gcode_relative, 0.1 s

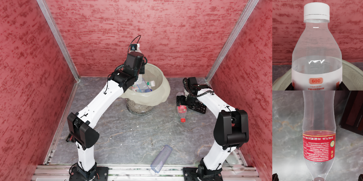R 387 -270 111, 25 -3 -97, -11 -99 0, 89. L 486 56 390, 93 -11 -34, -9 -99 7, 49. Camera -112 55 880, 63 0 -78, 1 -100 0

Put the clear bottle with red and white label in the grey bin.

T1 G91 G1 X3.2 Y-0.3 Z-7.4 A0.1 B-0.2 C-0.1 S90.0
T2 G91 G1 X0.0 Y0.0 Z0.0 A0.0 B0.0 C0.0 S88.3
